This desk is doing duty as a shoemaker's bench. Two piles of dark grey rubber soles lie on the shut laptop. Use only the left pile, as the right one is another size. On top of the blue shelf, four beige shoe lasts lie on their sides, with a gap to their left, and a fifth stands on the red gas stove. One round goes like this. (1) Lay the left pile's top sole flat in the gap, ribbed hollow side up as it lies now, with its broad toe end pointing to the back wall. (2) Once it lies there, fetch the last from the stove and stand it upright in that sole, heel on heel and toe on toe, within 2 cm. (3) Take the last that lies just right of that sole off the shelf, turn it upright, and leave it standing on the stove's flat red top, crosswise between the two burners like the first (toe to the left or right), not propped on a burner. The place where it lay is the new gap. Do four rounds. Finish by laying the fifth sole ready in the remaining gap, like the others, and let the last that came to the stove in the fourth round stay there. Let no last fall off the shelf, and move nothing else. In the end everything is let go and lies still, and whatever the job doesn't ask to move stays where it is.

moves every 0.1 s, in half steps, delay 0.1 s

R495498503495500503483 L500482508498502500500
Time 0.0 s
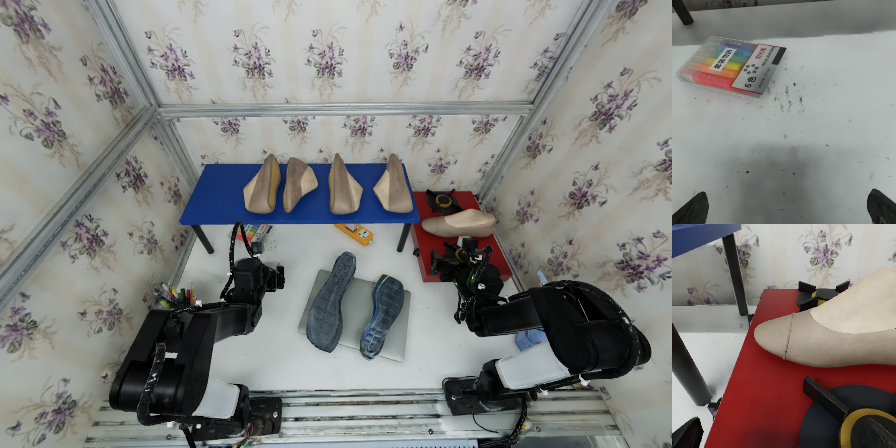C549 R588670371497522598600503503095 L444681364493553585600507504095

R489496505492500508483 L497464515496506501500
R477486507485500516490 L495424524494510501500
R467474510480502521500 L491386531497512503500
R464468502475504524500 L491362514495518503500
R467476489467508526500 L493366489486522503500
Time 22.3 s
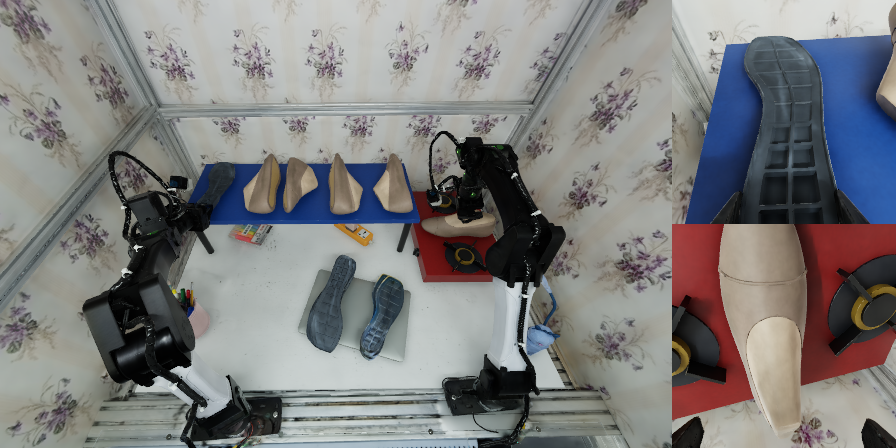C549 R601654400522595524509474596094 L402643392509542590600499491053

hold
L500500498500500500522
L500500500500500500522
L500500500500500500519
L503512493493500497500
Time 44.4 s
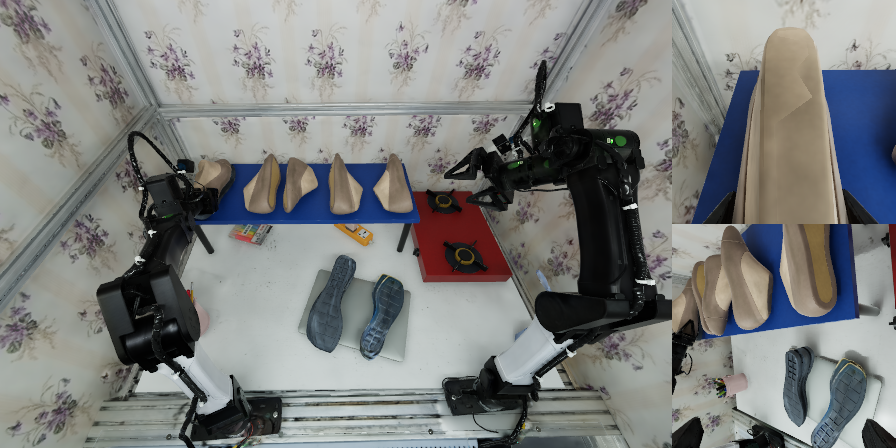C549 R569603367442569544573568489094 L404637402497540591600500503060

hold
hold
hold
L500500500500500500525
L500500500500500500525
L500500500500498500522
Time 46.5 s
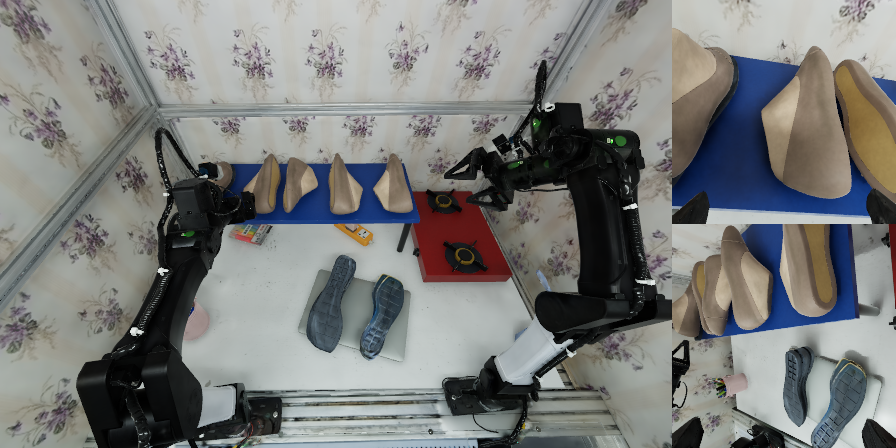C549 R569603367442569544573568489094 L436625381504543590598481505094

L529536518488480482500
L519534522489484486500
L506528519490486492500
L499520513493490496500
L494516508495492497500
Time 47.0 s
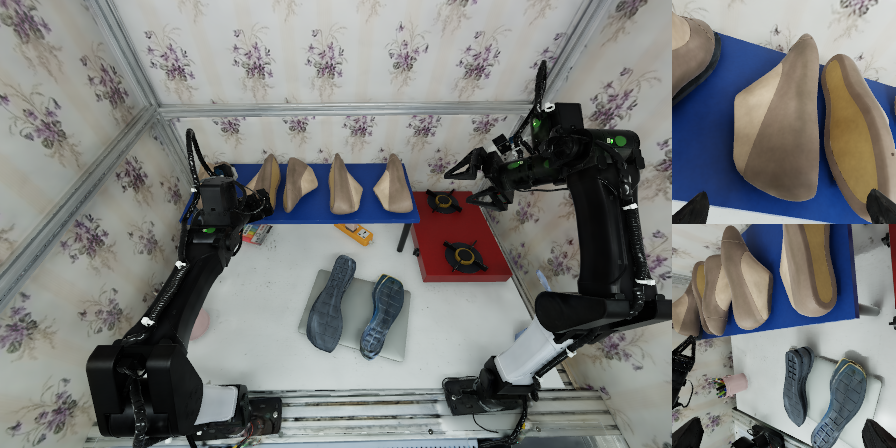C549 R569603367442569544573568489094 L443628384502546589595472512094

L495516505496494499500
L495518505494496499500
L496516507494496501500
L497516507
L499512502
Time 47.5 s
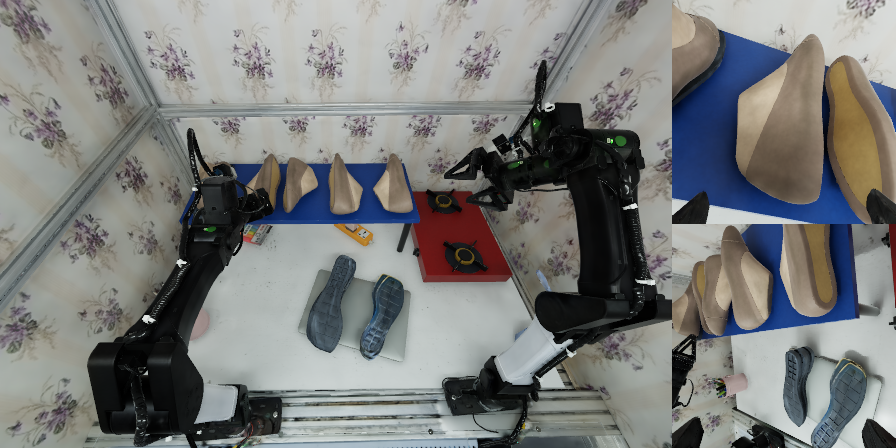C549 R569603367442569544573568489094 L442629384500547588595472515094

L500506500
hold
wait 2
L501518512
L499536523502502500500
L500544537
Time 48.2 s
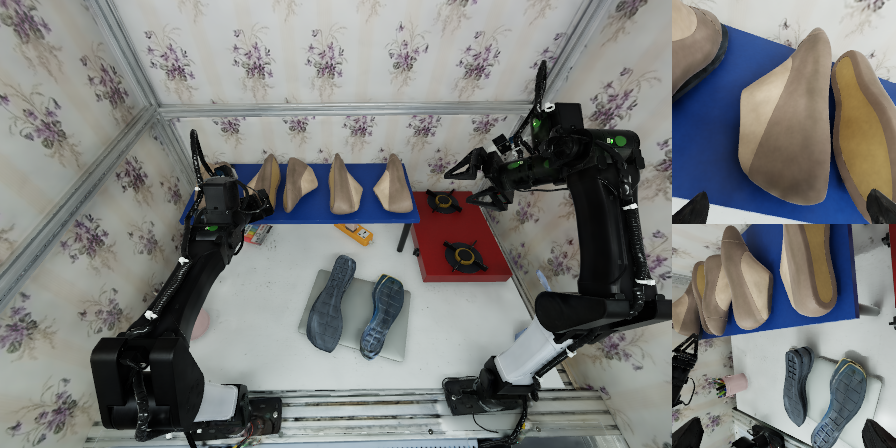C549 R569603367442569544573568489094 L442631385499548588595472516094

L499550541
L498540537
L499528533
L499514521
L499502513506502499500
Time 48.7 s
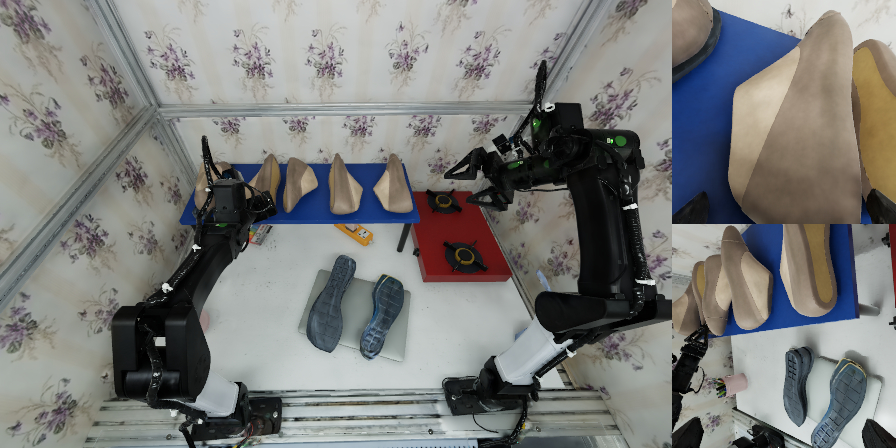C549 R569603367442569544573568489094 L442640392499550587595473517094

L499494506506502499500
L499494504506502499500
L499496502
L500496502
hold
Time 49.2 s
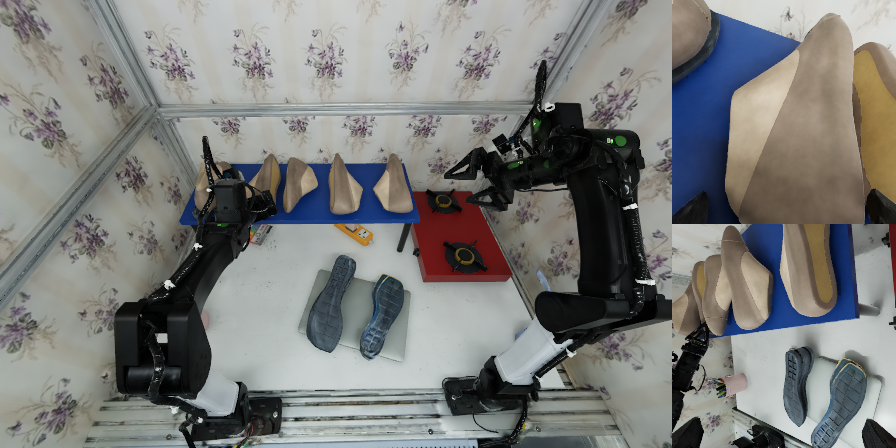C549 R569603367442569544573568489094 L442639393499548588595472516094

hold
L500506498
L500508498
L499508496
L497506497
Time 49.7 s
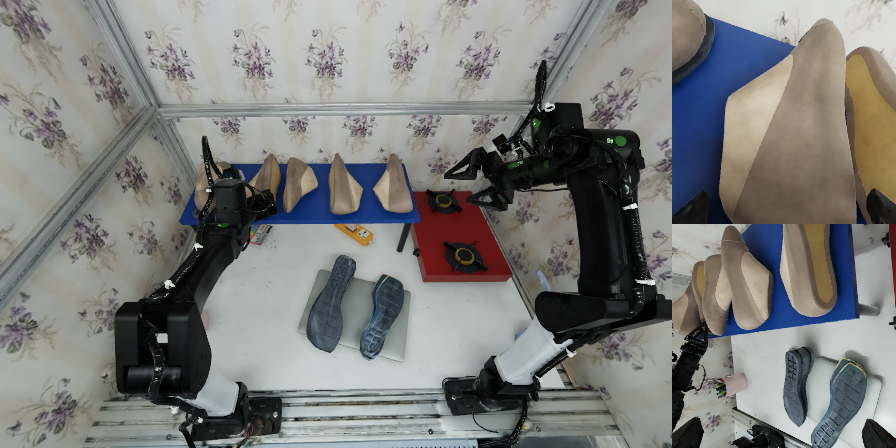C549 R569603367442569544573568489094 L443639393501547588595471515094

L498504499
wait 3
L495508513
L492516528
L492520539
L496516544
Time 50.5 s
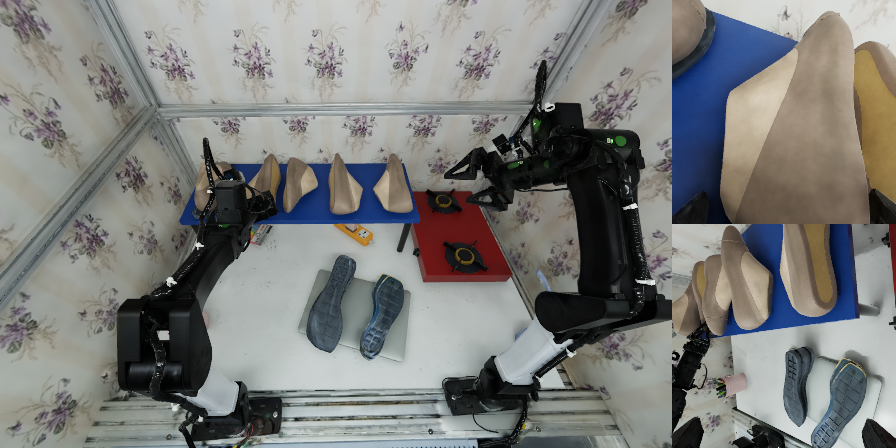C549 R569603367442569544573568489094 L442643395500549587595472516094

L499494533
L501488520
L501488512
L501488512
L501488512
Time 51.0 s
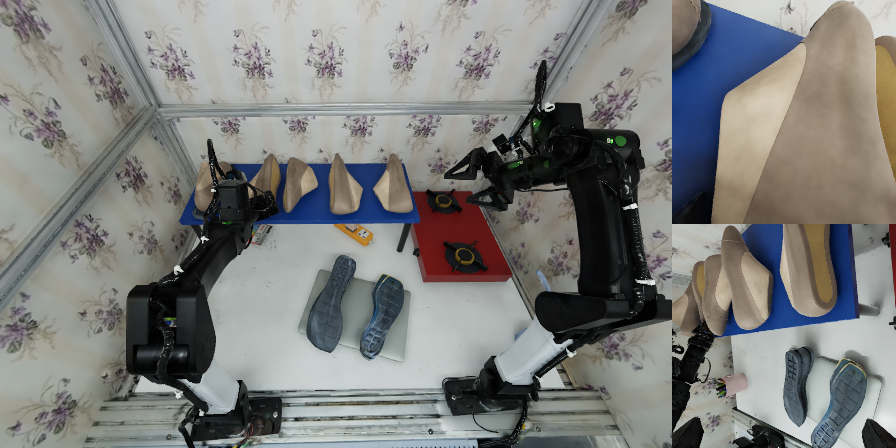C549 R569603367442569544573568489094 L442644398500549587595472515094

L500488510
L501492506502500501460
L500494502500500502460
L500498502500500500460
L500498502500500500460
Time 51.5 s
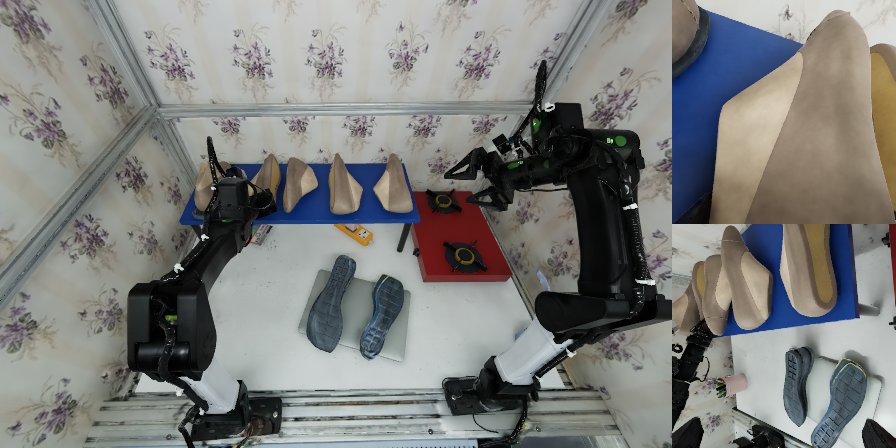C549 R569603367442569544573568489094 L442643399500548588595472515086

L500498502500500502460
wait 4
R498500499496504501500 L501474498506500501490
R497502497494510501500 L501448494510500500490
R496502493488516503500 L501418487515500501490
R500502492486522503500 L502388481521500501490
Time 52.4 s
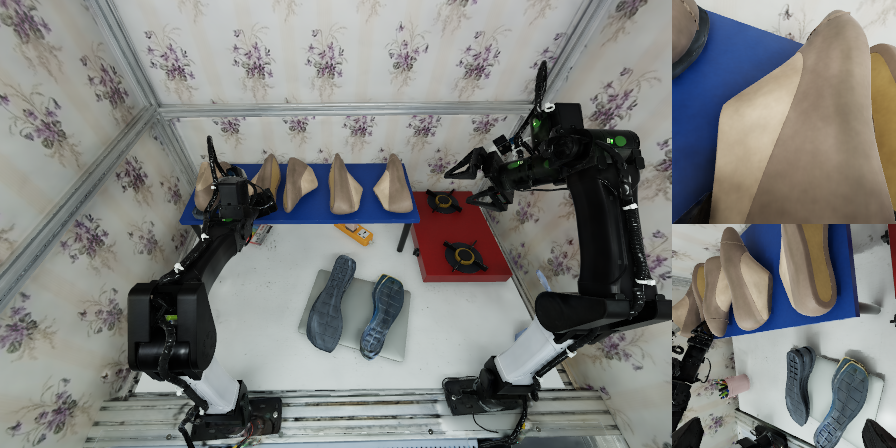C549 R569603366442569544571569486094 L442643399500549587595472515086

R500500490484526502500 L504360462529500500490
R497502486482532502500 L506332445537500500490
R499504486478538503500 L512300427546502502490
R501504485476542503500 L518280416555506506490
R503504487477546505500 L545278420558518519490
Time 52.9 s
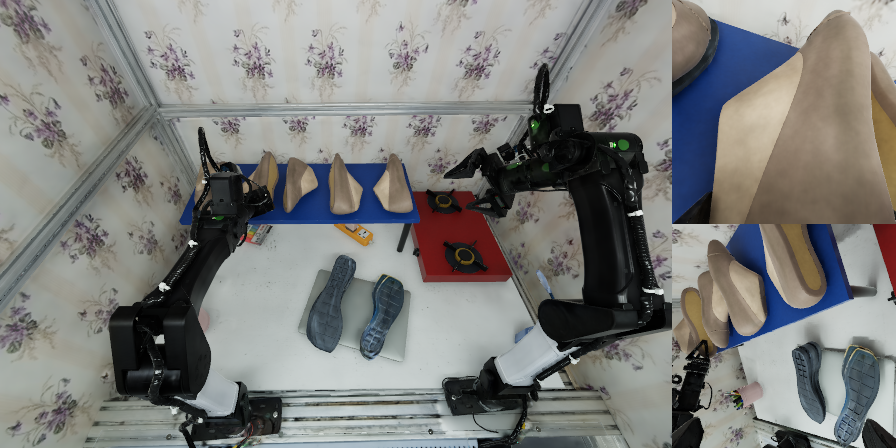C549 R568603363447572545565569468094 L442632391500548587595472515086

R506506488477548505500 L574288428557530532490
R506506488479548505500 L604312445557542551490
R506502490481548506500 L620322460557548561490
R508502492483546506500 L624340476563550568490
R509502494485544506500 L622348486570550570490
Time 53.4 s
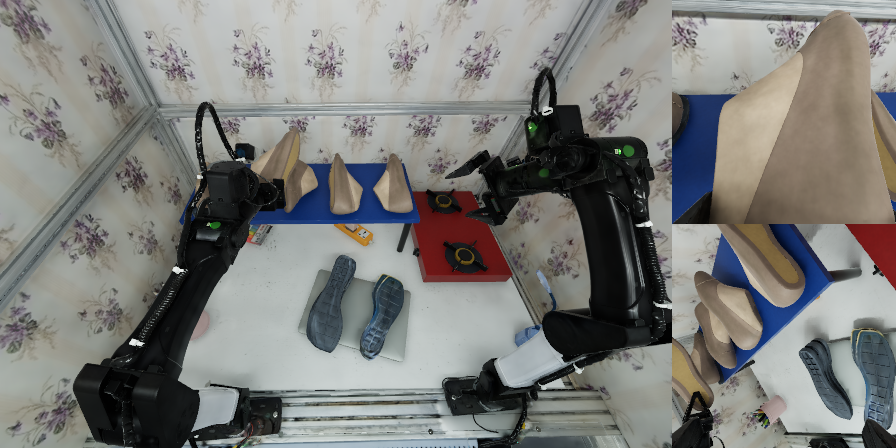C549 R568603359455576547548565441094 L462608381515533593599501484086

R509502496487542505500 L623368498578550570490
R509502496489540505500 L627380510585550567490
R509502496491538504500 L634396512591548565490
R509500496493536504500 L637404507596546562490
R510498498495532503500 L637414497601544557490
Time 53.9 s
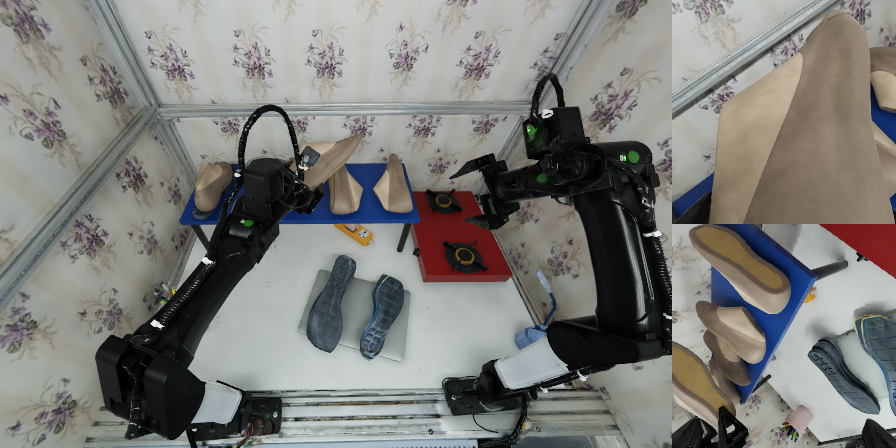C549 R568603357461577550530562428094 L488606384537521590574552458086

R510500498495530503500 L637424487605542554490
R510500500494526501500 L633432473608540549490
R508502500496524501500 L631434462611538546490
R508500500496520501500 L623432445616534539490
R508500498498518499500 L616428432619532534490
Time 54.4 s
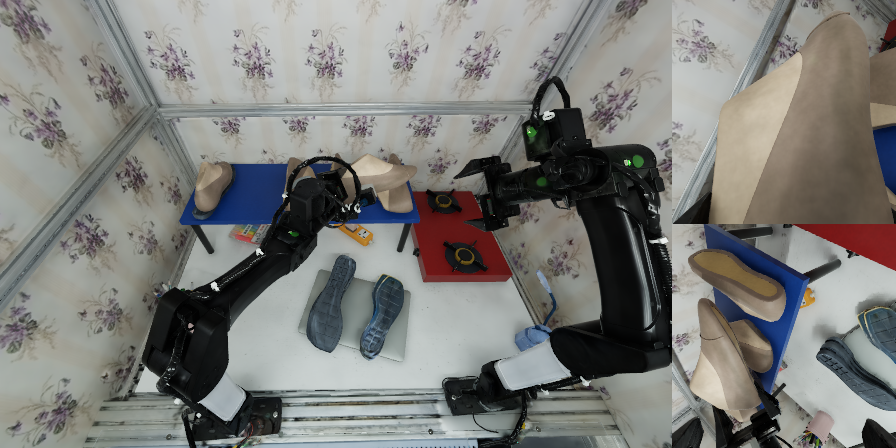C549 R568603356465578552518560422094 L513615385557508581535587466086

R508500498500518498500 L599424422616528524490
R506500499500516498500 L585420417613524517490
R506500501500512498500 L565416417605520509490
R507500503501508496500 L553422418595516505490
R505502505501506496500 L538424424586512499490
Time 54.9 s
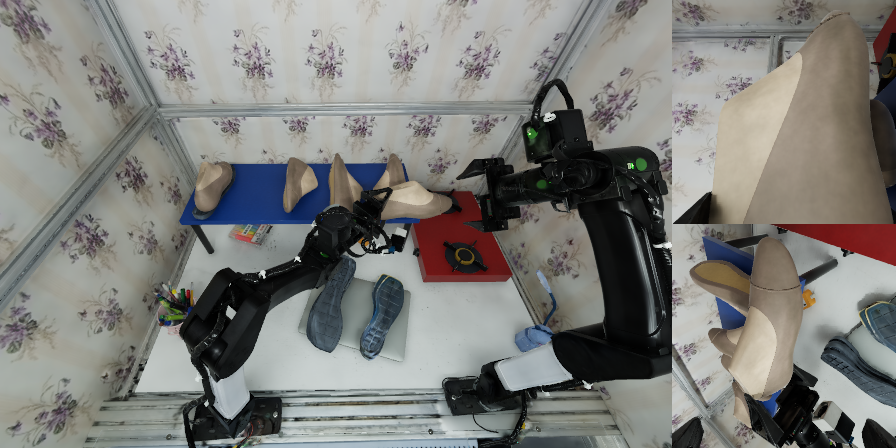C549 R569602355467578553511559420094 L537623374576491565503599511086

R505502505501506496500 L525422429576510493490
R505502505501504496500 L514420437565508487490
R505502503 L505418443558506485490
L496416454547504481490
L489416461536502479490
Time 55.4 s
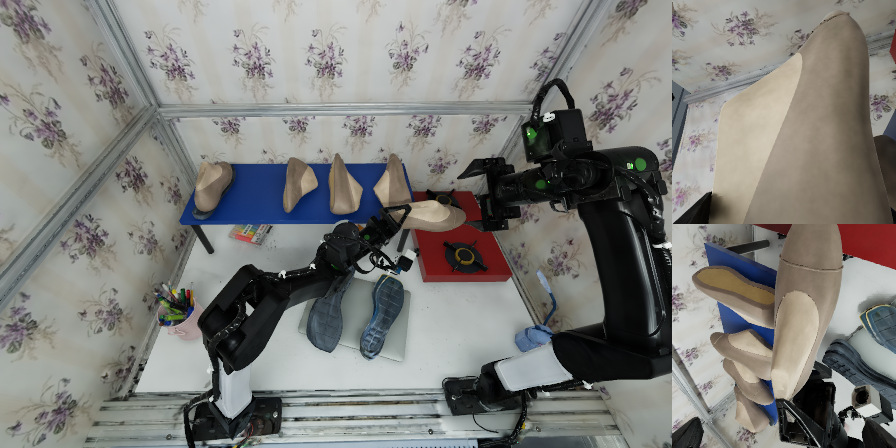C549 R569602355469578554510559420094 L544625368581483556496594535086

L483418469530502477490
L481422472523502476490
L481424472521502477490
L482428473521502477490
L484428475520502479490
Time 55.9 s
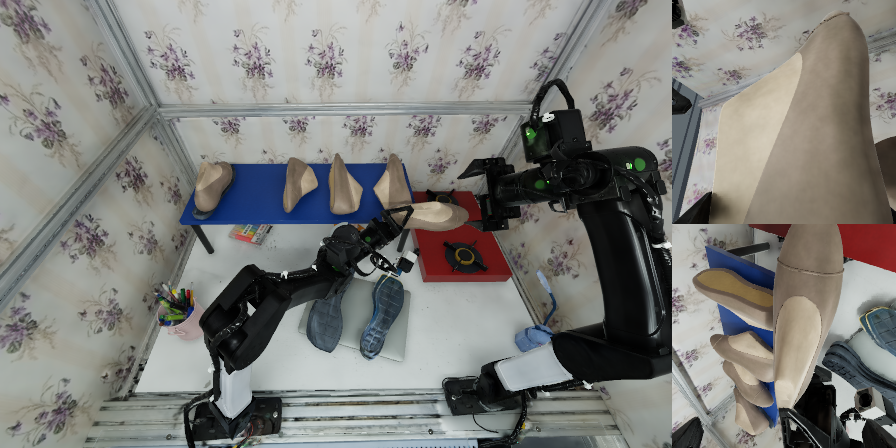C549 R569603355470578554510559420094 L544623366581479554497591540086

L486428476518502479490
L487434478516502482490
L488442482513502485490
L489452486511502487490
L490464490508500490490
